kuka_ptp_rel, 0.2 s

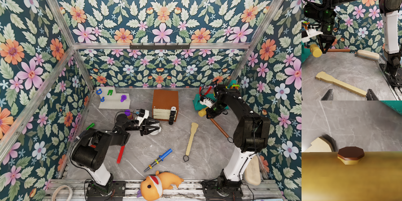R joints -3 110 94 -68 -7 -34, 388 -308 112, 9 11 -99, 53 -84 -4, 17. L joints -20 96 34 75 70 -19, 267 37 215, -1 -100 5, -99 2 12, 39. Camera -119 66 889, 64 1 -77, 0 -100 -1

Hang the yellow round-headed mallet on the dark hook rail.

R: PTP_REL {A1 0.14, A2 -5.12, A3 -5.60, A4 4.31, A5 -4.53, A6 6.00}
R: GRIP(0.0)
L: PTP_REL {A1 -0.71, A2 -1.20, A3 -0.89, A4 -0.12, A5 -0.41, A6 7.79}
L: GRIP(42.6)
